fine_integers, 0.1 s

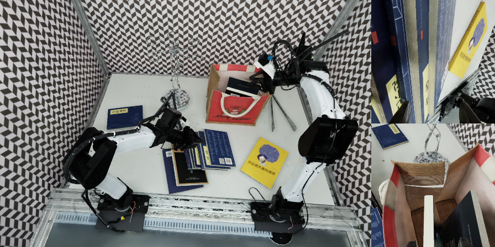R 441 -186 279, 32 80 -50, 94 -33 7, 32. L 240 22 101, 12 -78 -62, 15 -60 78, 38. Camera -170 45 867, 55 3 -83, 6 -100 0
44090,-18591,27891,-18866,-13972,-11478,3168,24044,2195,10130,22283,2338,476,3793

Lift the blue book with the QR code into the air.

37556,-17935,30206,-20005,-11510,-10387,3175,24518,1258,8768,22174,2210,543,3680
